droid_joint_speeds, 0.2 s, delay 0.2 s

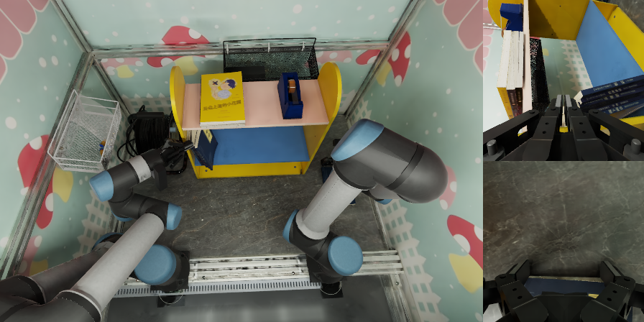R joints -218 -74 140 -167 -82 -33, 435 -434 11, 23 -1 -97, -7 -100 -1, 85. L joints -198 -115 152 -198 -120 96, 352 200 359, 62 -73 -27, -22 17 -96, 4. Camera -103 46 1075, 48 -3 -88, -4 -100 1

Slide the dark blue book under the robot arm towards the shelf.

[-0.11, -0.13, 0.16, 0.03, -0.01, -0.07, 0.00, 0.00, 0.00, 0.00, 0.00, 0.00, 0.00, 0.96]
